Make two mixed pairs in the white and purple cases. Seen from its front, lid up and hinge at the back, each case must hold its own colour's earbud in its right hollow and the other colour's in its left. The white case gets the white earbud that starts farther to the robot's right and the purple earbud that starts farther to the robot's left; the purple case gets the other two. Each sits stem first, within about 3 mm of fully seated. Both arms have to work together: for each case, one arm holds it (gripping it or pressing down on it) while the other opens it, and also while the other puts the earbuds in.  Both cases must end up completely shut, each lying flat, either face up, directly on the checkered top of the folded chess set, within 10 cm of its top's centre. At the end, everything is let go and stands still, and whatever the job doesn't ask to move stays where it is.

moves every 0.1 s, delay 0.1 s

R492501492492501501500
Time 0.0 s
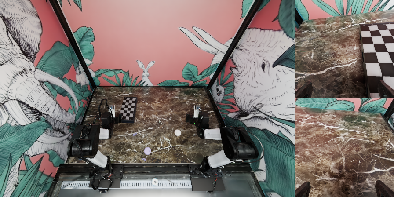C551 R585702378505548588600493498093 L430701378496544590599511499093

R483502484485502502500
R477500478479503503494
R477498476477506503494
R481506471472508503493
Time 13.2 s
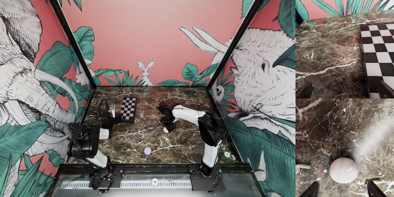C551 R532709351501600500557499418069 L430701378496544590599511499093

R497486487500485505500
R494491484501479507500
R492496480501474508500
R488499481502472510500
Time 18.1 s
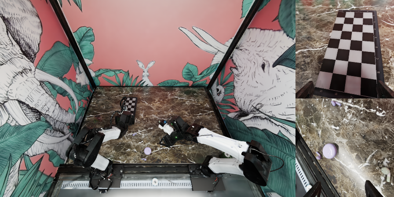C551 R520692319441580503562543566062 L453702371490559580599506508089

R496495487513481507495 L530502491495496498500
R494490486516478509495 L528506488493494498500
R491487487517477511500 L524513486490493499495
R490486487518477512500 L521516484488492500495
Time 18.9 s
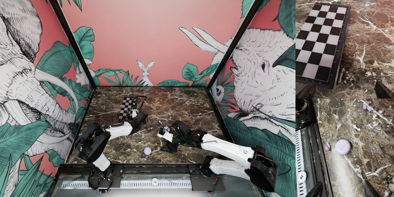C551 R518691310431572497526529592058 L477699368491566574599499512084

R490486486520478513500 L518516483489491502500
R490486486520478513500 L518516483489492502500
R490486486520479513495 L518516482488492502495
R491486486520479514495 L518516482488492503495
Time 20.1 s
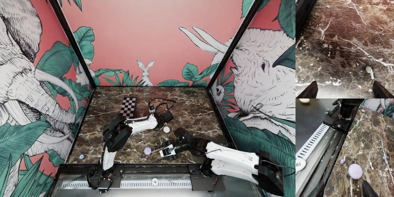C551 R513687296416551483467476591054 L508700360488581558596494529078

R492485485522482516495 L519519479486494504495
R492484485522482517495 L518520478486494504495
R492484486522483517500 L517520478486495504500
R492485486522483517500 L517520477486495505500
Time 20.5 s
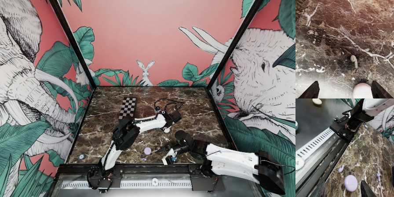C551 R512685292413544477457455578049 L520700357489585552594492534074

R494487490516488513500 L506520480488496506500
R495488491515489512500 L504520481488496506500
R495490491514490511500 L502520482489496507500
R496491490513490511500 L506518484489497506500
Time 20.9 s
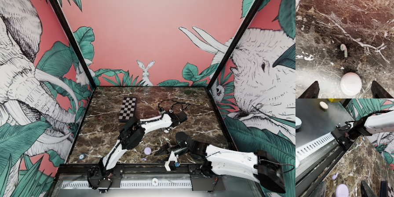C551 R510683289412538472454438564049 L527701354489588546592492537074

R497493493509493508500 L501519484491498507500
R497493494508494508500 L497519484491498507500
R497494495508494507500 L495519485491498508500
R497495494507494506500 L498518487491498507500
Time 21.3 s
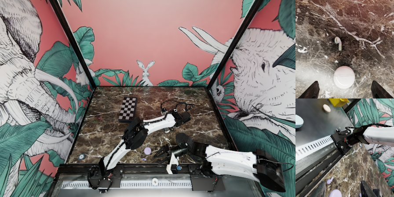C551 R509682287411534469454429554049 L532701353490590542591492540074

R498495495507495506500 L498519487492499507500
R498495494506495506500 L497520486492499507500
R498495495506496506500 L496520486492499507500
R498495495505496505500 L497519488492499507500
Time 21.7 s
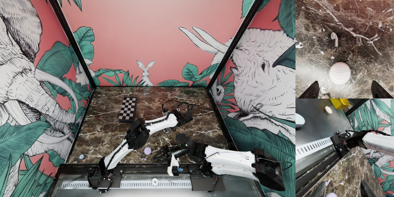C551 R509682286411532467455424548049 L534701352490591540591492541074

R499495497504497504500 L494519489493499507500
R499496498502498503500 L491519490493500508500
R500497498 L488519490494500508500
R500498499 L489519490494500508500
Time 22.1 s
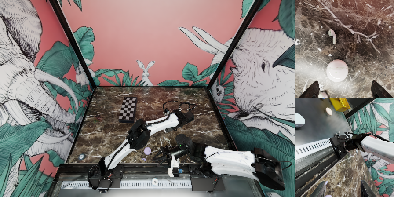C551 R508681285411530466457421543049 L536701351490592539590492542074

R500498499 L490518491494500507500
R500498499 L490519491494500507500
L492516492495500506500
L494511494497500505500
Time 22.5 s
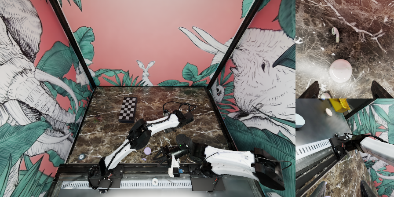C551 R508681284411530466457421543049 L535704350487592536590496542074

L496505496498500503500
L498500499
hold
L501498502
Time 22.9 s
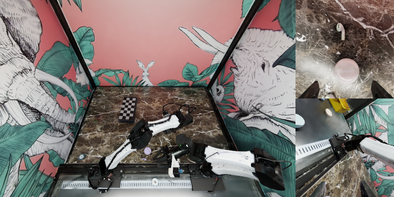C551 R508681284411529466457420543049 L533706348483593533591501542074

L501499502
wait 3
L501509502501501500500
L501516503
L501518503
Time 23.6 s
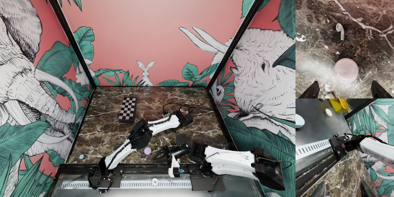C551 R508681284411529466457420543049 L534706349484593534591501542074

L500519503500502500500
L501517503
L501516503
L502513502
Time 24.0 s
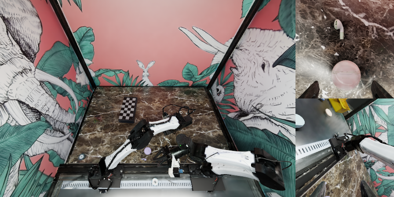C551 R508681284411529466457420543049 L534711349484593533591501542074

L501512502
L500513502
L499514502
L499515501
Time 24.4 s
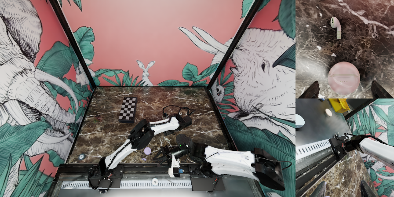C551 R508681284411529465457420543049 L534714349485593534591500541074

L498512501
L499509502
L499506502
L499505502
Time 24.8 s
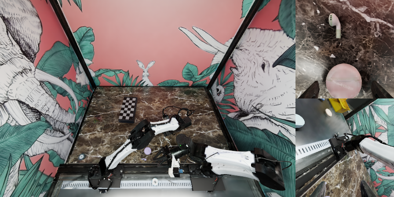C551 R508681284411529465457420543049 L534716349485593534591500541074

L498504501
L498504501
L498504501
L499502501
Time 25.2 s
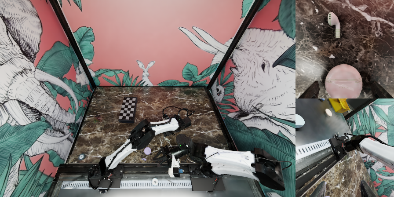C551 R508681284411529465457420543049 L534717349485593534591500541074

hold
hold
hold
hold
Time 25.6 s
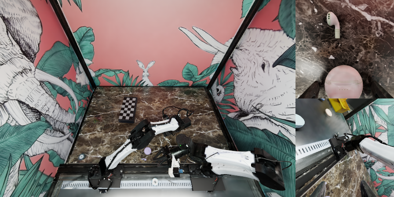C551 R508681284411529465457420543049 L534717349485593534592500540074

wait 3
L498499501
L497499503
L497499503501500500460
L499497503501500499460
L498497501500500500460
L497497501500500500460
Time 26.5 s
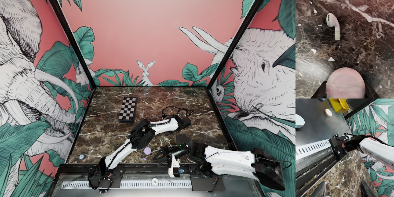C551 R508681284411529465457420543049 L534718350485593534592500540049

L498497501500500500460
L497497501500500500460
L498483499
L498469498
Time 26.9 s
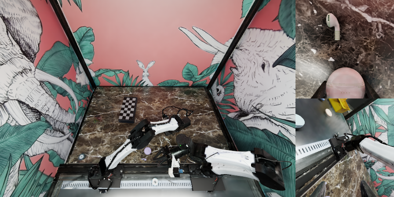C551 R508681284411529465457420543049 L534718350485593534592500540049

L486462495500503497490
L478456492500506493490
L480460492500506492490
L484463496502507487490
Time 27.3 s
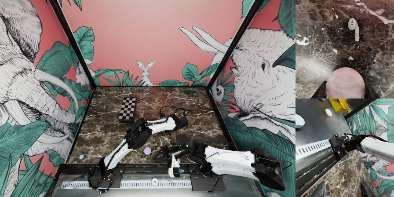C551 R508681284411529465457420543049 L525713346482593531592505538049

L485473496502509485490
L474482490500512487490
L486481496501510487490
L492477498502511484490
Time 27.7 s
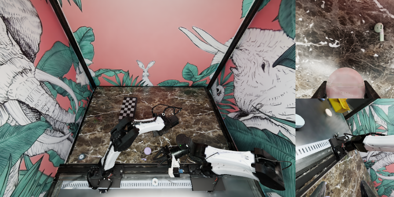C551 R508681284411529465457420543049 L513708342490595530595500531049

L491477497502512483490
L480478491501514483490
L488478495502511485490
L491476495502513483490
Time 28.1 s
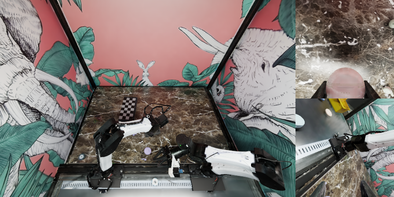C551 R508681284411529465457420543049 L502705339502596528597492523049

L491477493501515482490
L484479490500516483490
R499501515501501498500 L487476490501517483490
R497502530501501496500 L495475489502518482490
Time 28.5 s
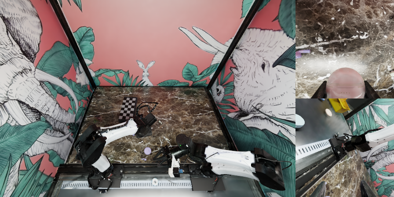C551 R508681284411529465457420543049 L493702336514596525597482515049

R496502542501501495500 L497477487501519482490
R495497531 L503481492501515486490
R497496527502497499500 L506480492501515486490
R498498529502496498500 L508480489501516486490
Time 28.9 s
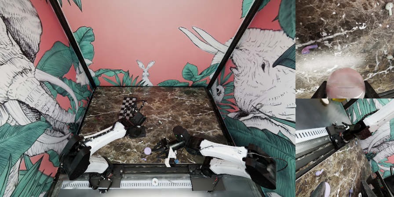C551 R507683296411535470455423546049 L487697332530593521595469502049

R497499540501498496500 L504480486500517484490
R497498529501497498500 L506481489501513487490
R499500526501497497500 L510480488501514487490
R500501528501497497500 L514480486500515486490
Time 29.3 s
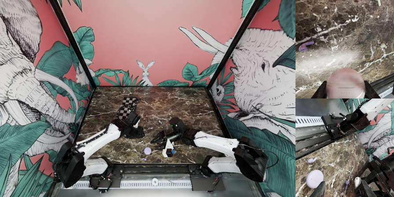C551 R506683307412538471452425545049 L485694328541590516591459492049

R498501540500498496500 L513479484499516485490
R499500529500498497500 L512481488500513487490
R498501525500497497500 L518479485500516485490
R499502521499497497500 L522478482499517483490
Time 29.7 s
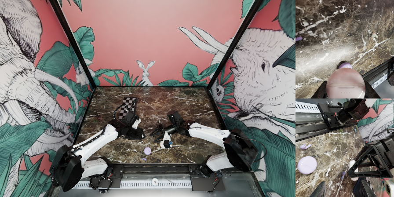C551 R504683319414542473449426545049 L487691325551586508586451483049

R498501523499498497500 L522478484500516484490
R498500512 L523477485500515484490
R498499500 L523477486500514485490
R497499496 L523477486500513485490
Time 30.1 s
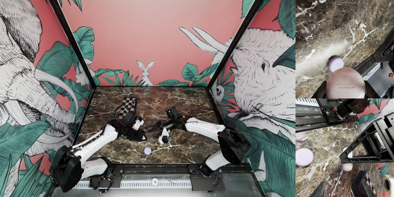C551 R503684325415545473447428545049 L490689321559581500578443475049

R496499498 L522478489501512486490
R496499498 L521479490501511487490
R497499499 L518481494502509489490
R496498499 L516482497503507491490
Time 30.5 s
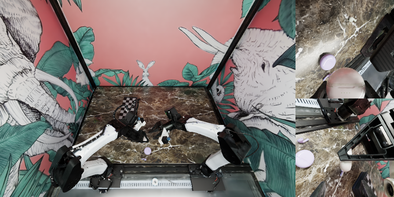C551 R503684324416545471446428544049 L493687317565576492571436471049

R494498497 L514484499503505492490
R493498495 L514484500503504492490
R494499494 L513484501503504493490
R496499496 L513485501503504493490
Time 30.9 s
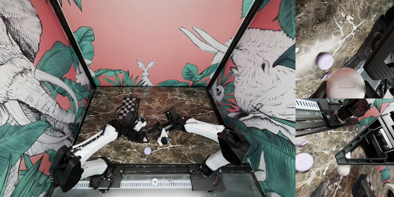C551 R501683322416545470446428544049 L494686316566575491570435470049

R499500498 L512486502503503494490
R500498501 L509488503503502495490
R500499502 L506492503502501497490
R500499501 L502496502
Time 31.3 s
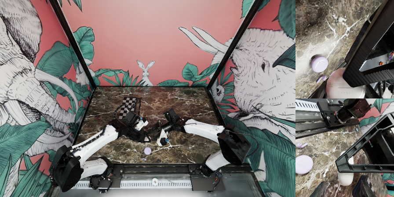C551 R500683321416545470446429545049 L497683316569571490565432466049

hold
hold
hold
hold
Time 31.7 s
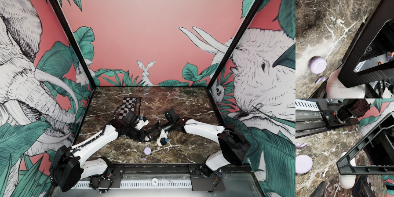C551 R500683321416545471446428545049 L497682317570571491564432466049

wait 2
R499499500
R497498500
R496498500500500500489
R495498500500500500489
R496497501500500500484
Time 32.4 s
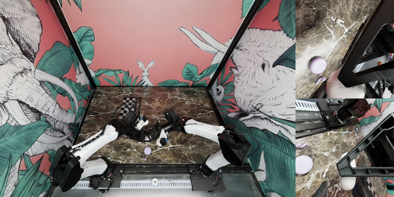C551 R500683321416545471446429545042 L497682317570571491564432466049

R496497502501500500489
R497497502501500500494
R498498502
R498498502
